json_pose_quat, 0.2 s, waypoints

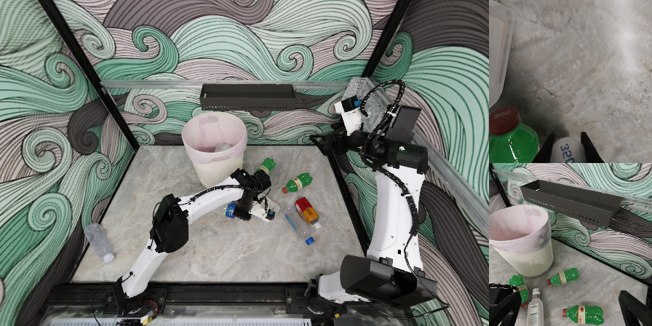R 392 -308 418, 77 53 -35, 57 -82 0, 94. L 285 -67 58, 0 -1 -100, -94 33 -1, 28. Camera -59 -63 801, 65 0 -76, 0 -100 0
{"right": {"position": [0.392, -0.308, 0.418], "rotation": [0.170, -0.784, -0.244, -0.545], "gripper": 0.094}, "left": {"position": [0.285, -0.067, 0.058], "rotation": [0.001, 0.577, -0.816, 0.005], "gripper": 0.028}}

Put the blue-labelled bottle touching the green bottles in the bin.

{"right": {"rotation": [0.171, -0.784, -0.244, -0.544]}, "left": {"position": [0.281, -0.062, 0.071], "rotation": [0.004, 0.577, -0.817, -0.003], "gripper": 0.017}}
